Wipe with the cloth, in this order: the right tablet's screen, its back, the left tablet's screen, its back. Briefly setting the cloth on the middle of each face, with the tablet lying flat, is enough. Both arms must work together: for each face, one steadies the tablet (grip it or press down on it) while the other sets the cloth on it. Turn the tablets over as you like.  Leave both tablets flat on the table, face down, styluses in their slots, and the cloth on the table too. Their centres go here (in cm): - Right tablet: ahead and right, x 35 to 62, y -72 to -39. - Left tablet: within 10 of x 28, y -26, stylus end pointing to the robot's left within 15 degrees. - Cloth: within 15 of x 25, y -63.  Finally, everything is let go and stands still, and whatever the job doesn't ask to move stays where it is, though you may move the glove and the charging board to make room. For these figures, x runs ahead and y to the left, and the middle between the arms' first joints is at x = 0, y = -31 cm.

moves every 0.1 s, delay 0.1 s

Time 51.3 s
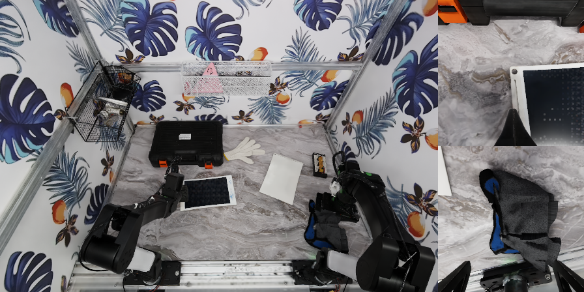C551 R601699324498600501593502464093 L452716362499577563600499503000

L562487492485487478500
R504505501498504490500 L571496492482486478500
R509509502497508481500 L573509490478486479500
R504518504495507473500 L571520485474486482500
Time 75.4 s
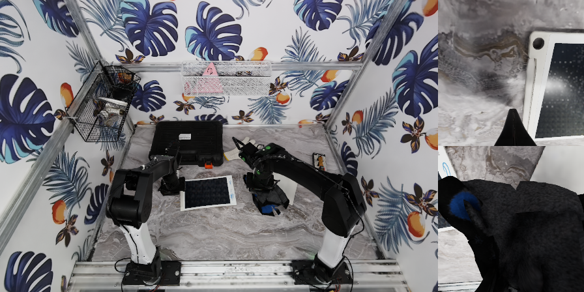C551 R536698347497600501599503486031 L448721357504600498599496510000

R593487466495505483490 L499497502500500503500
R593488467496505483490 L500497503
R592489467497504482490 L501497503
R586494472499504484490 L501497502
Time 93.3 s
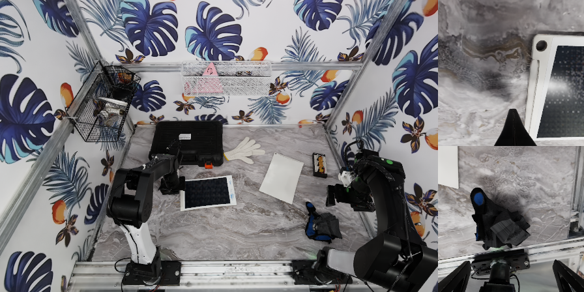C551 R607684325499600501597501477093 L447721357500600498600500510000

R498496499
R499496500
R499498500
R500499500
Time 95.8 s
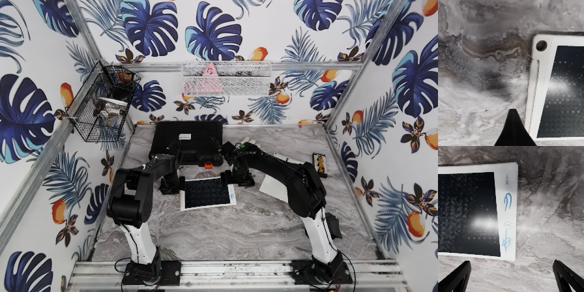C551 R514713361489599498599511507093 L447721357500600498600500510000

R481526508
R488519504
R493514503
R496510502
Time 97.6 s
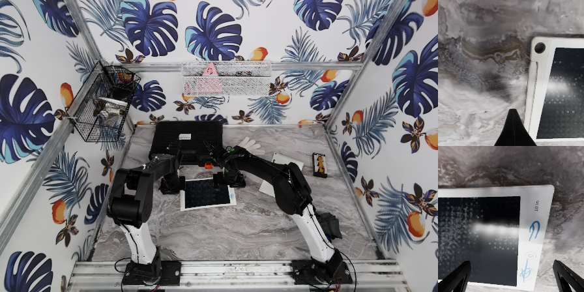C551 R506722365489599500599511507093 L447721358501600499600499509000

R500509498 L500513495
R501509499 L499513494498499500500
R503513496497500499500 L499513492497499501500
R504517493496499498500 L499513491496499501500
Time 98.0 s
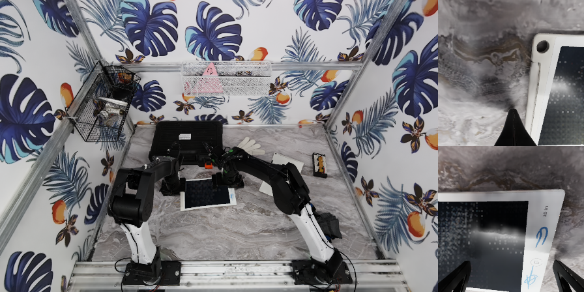C551 R505723365489599501599511508093 L447723357501600499600500509000

R506521491494499497500 L501511491496499500500
R506521490494499497500 L504510492496499499500
R506519490494500498500 L508510493497500497500
R506519490494500498500 L512510495497500496500
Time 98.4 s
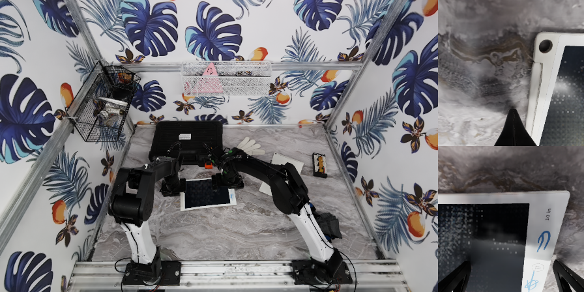C551 R505725365489599500599510508093 L447724357501600498600500509000

R506519490494500498500 L517509496498500495500
R507519490494500498500 L523508496498501494500
R507519490495500497500 L525508497498501494500
R507519490495500497500 L525507498498500493500
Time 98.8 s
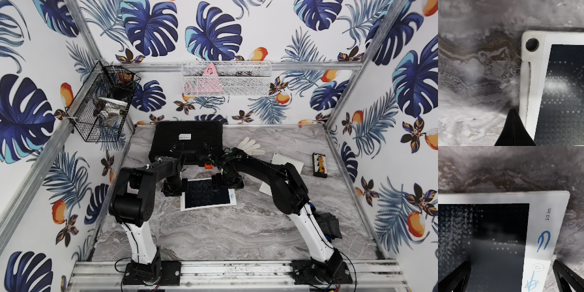C551 R505725365489599500599510508093 L450724357502600498600498508000

R507519490494499498500 L525507499498500493500
R506519490494499498500 L526507500498500493500
R506519490494500498500 L525509498498501493500
R505518490494500499500 L524511496497501493500
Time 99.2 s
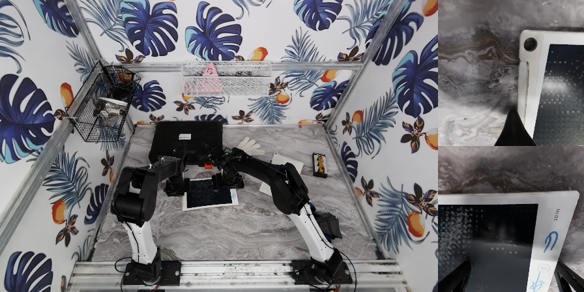C551 R506725365491600500599509508093 L452724357501600498600499509000

R493516490495499503500 L521513493496501492500
R484514490495498507500 L520515491495501492500
R477512490496497510500 L513517488493501495500
R472511490496497512500 L507518485492500498500
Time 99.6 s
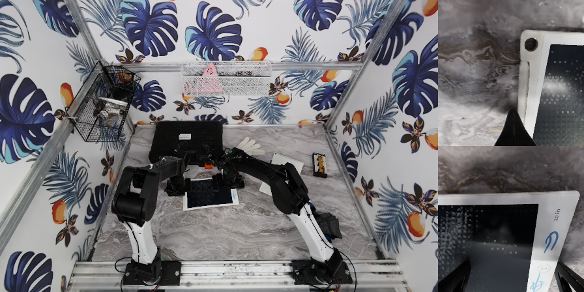C551 R506725365492600501599508508093 L453724357500600498600500510000

R467510490496496513500 L502519484492500500500
R466510490496496514500 L501519483492500501500
R463509490496496515500 L502519483492500500500
R460508490496495516500 L502519483492500500500
R457507490497495517500 L502519484492500500500
R455506490497495519500 L502519484492500500500
R452505490497494520500 L502519485493500500500
R449504490497494521500 L502519484493500500500
R449504490497494521500 L502519484492500500500
R449504490497494521500 L502519484492500500500
R449504490497494521500 L502519484492500500500
R449504490497494521500 L502519484493500500500
R449504490497494521500 L502519485493500500500
R449504490497494521500 L502519484493500500500
R449504490497494521500 L502519484492500500500
R449504490497494521500 L502519484492500500500
R449504490497494521500 L502519484492500500500
R449496491498494522500 L502519484493500500500
R448489492498494523500 L502519485493500500500
R444479494499493527500 L502519484492500500500
R440469496500492531500 L502519484492500500500
R439456497499491540500 L502519484492500500500
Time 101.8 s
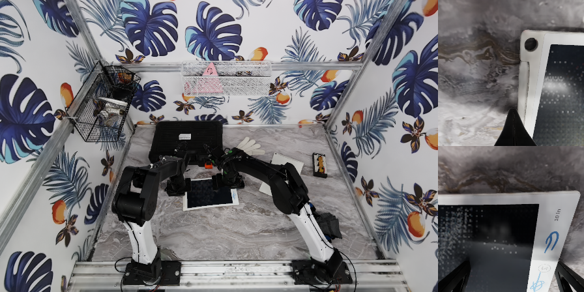C551 R506725365491600500599509508094 L452724357500600498600500510000

R438444497499490548500 L503519485493500499500
R443436497499490553500 L505519484492500498500
R447431497500489555500 L506519484492500497500
R452427497501489555500 L506519483492500497500
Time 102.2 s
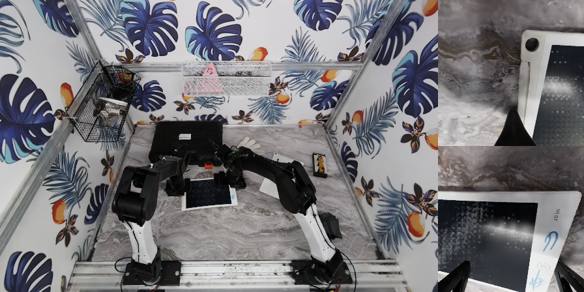C551 R505722365473596495596527505094 L451724357497600497599503510000

R456426496502488554500 L506519483492500497500
R463427495503489552500 L506519483492500497500
R469428495503489550500 L506519482492500497500
R476432497503490548492 L506519482492500496500
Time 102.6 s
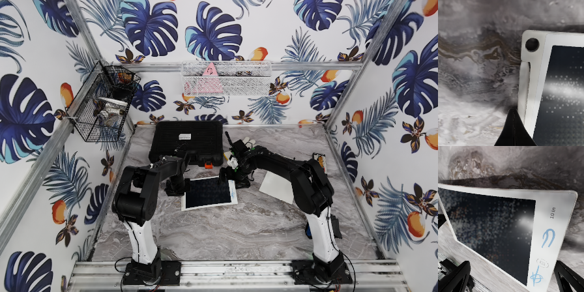C551 R505715365447584493584554502094 L451724357497600497599503510000

R483436499504491546492 L505519481492500496500
R485445499504492544480 L505519482492500496500
R489454499505494540484 L506519482492500496500
R491465500504496534474 L506519481492500496500
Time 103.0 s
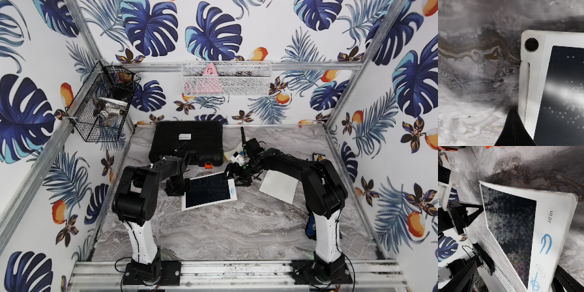C551 R504707365423563491563578501076 L451724357497600497599503510000

R492472500504497528481 L505519481492500496500
R494476501505498524473 L506519482492500496500
R497481501505498521482 L506519481492500496500
R501487501504498518473 L506519481492500496500
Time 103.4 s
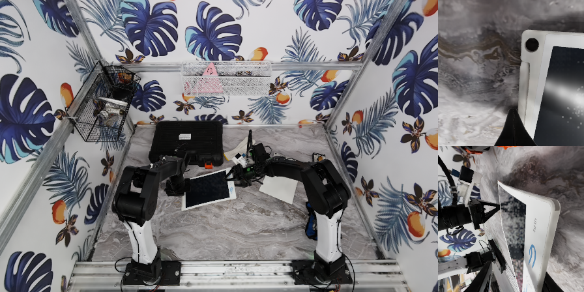C551 R503707365412546492546589499041 L451724357497600497599503510000

R503490501503498516481 L505519481492500496500
R505498500501498512472 L505519481492500496500
R508506498499499508482 L506519481492500496500
R506505497499498506495 L506519481492500496500
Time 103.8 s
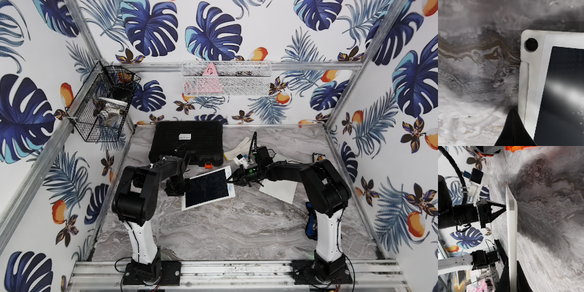C551 R503707365407536493537593500005 L451724357497600497599503510000

R507506496498499503500 L506519481492500496500
R506505496 L506519481492500496500
R506504495 L506519482492500496500
R506504495 L505519481492500497500
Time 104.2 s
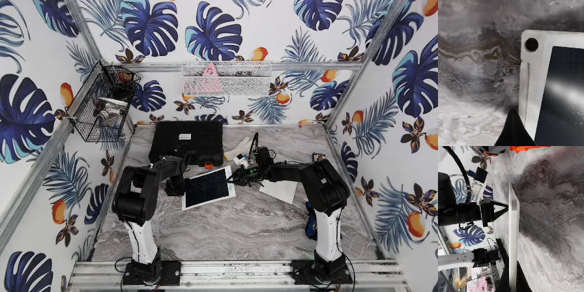C551 R503707366406534492534594501005 L451724357497600497599503510000

R506505495 L505519482492500496500
R505504496 L506519481492500496500
R503503497 L506519482492500496500
R501503497 L505519482492500496500
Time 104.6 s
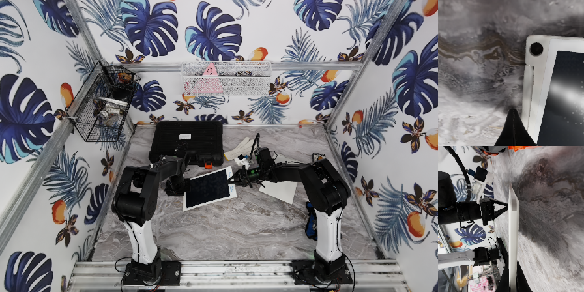C551 R504708365406532492532595501005 L451724357497600497599503510000

R500502497 L505519481492500496500
R500502498 L506519481492500496500
R500502498 L506519481492500496500
R501502499 L505519481492500496500
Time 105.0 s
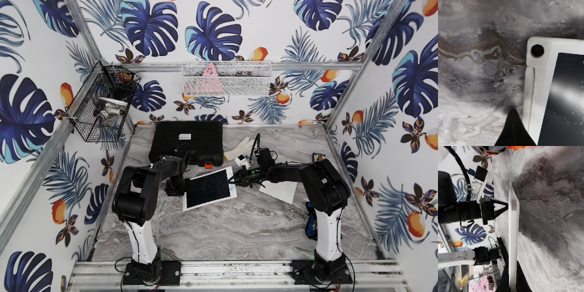C551 R505708365406532491532595500005 L451724357497600497599503510000

R501502499 L505519481492500496500
R501502499 L506519482492500496500
R500502498 L506519481492500496500
R500502499 L506519481492500496500
R501502499 L506519482492500496500
R501502499 L505519481492500496500
R500502499 L505519481492500496500
L506519481492500496500
R501502500 L506519482492500496500
R501502500 L505519481492500496500
L505519482492500496500
L506519482492500496500
L505517483493500496500
L505516484493500497500
L505514486494500497500
L505512488495500497500
L504509490496500496500
L504507492497500497500
L502504493498501497500
L501502494498501497500
R503474502508498512497 L493496492498502497500
R505447503517495525497 L485491491498503496500
R513432496537492532497 L476480489498504493500
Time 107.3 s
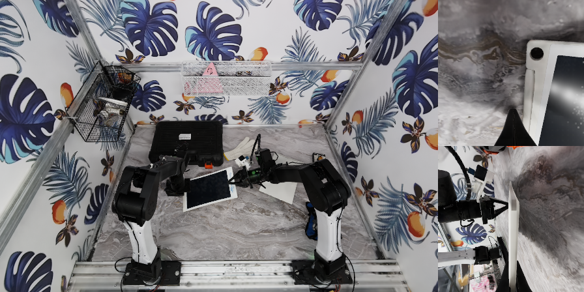C551 R505708364405530492530595499005 L451724357498600497600502508000

R518413494560489538497 L467470488499505492500
R515408492581487535496 L468468492502504483500
R512409489595487532496 L473472494504504476500
R511419484602489526496 L477483495504501477500
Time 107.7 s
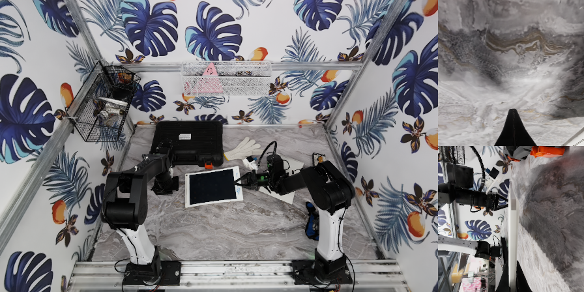C551 R511704363401513498512596524005 L440717356508600498599492509000

R509432482603491521496 L481490496503499481500
R506442483603494517496 L493492497502501487500
R505448484602495514496 L501493498502502492500
R503456483601496511496 L505494499501503495500
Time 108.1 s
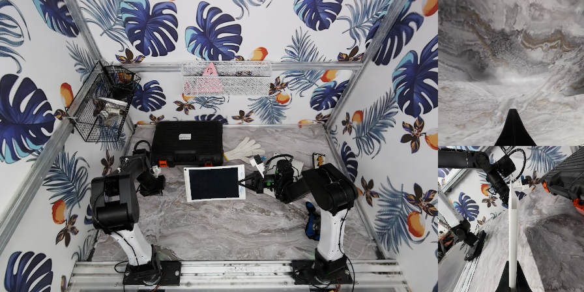C551 R514695360400501498499555584005 L432715355524597500596476512000

R501461483600497508496 L504495499501502496500
R499467483599497505496 L503495499501501497500
R498471485598498504496 L503495500
R496479485596497501496 L502496500
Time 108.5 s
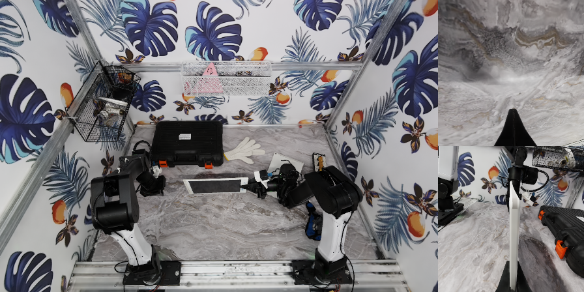C551 R516692356400503497497481598005 L433715354526596500596474510000

R493486483593495498496 L501496501
R492497481587492492496 L500497501
R492505480583490487496 L500497502
R487513482565487480496 L499497502
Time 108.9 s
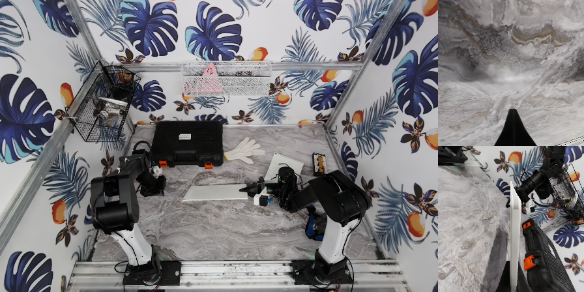C551 R515695350401513499489422562005 L434715354528596500596472510000

R482519483549485475496 L499497502
R482508491534487482496 L499498501
R484494502524491492496
R492497502513495497496
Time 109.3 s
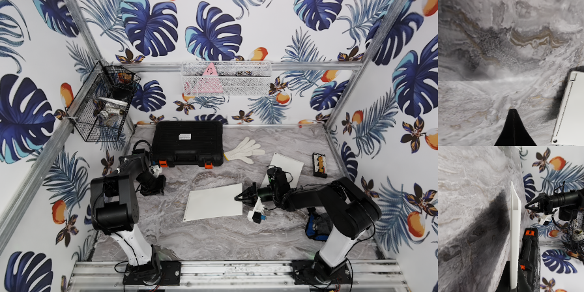C551 R510701344406535498466408521005 L433714355528596501596472509000

R494496501507497499496
R494495502504498500496
R494495502
R494494502
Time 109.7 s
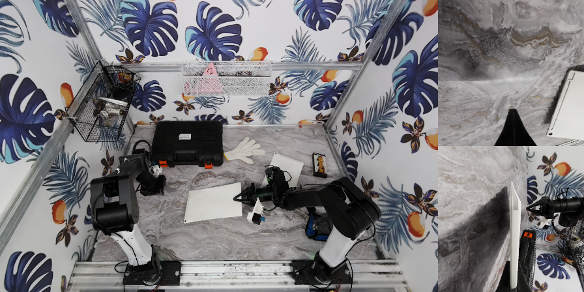C551 R509702344407537498463408513005 L433714355528596501596472509000

R494494502
R494494502
R494494502
R495494501
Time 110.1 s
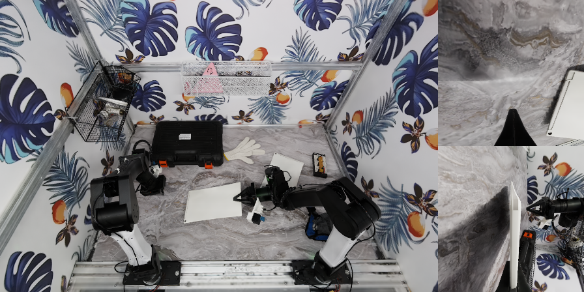C551 R509702344407537498463408512005 L433714355528596501596472509000

R497495501
R499496501
R499497501
R499497500
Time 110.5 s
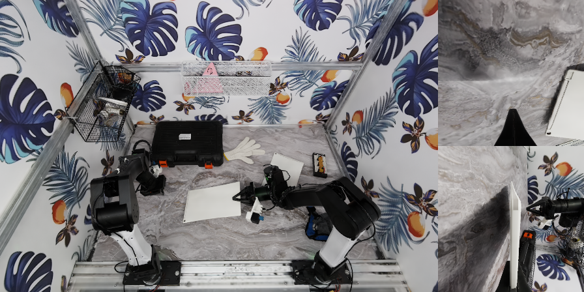C551 R508701344407538498462408512005 L433714355528596501596472509000

R499498500
R499498500
R499498500
R500498500
R500498500
R500498500
R500498500
R500498500
R499498500
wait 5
R499500500500500499514
R499501501500501498507
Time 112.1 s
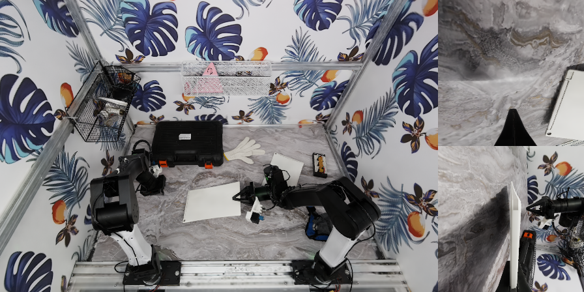C551 R508701344407538498462408513005 L433714355528596501596472510000

R499504502500503496523
R498505506501504494515
R499510508502506492527
R500514510502507491518
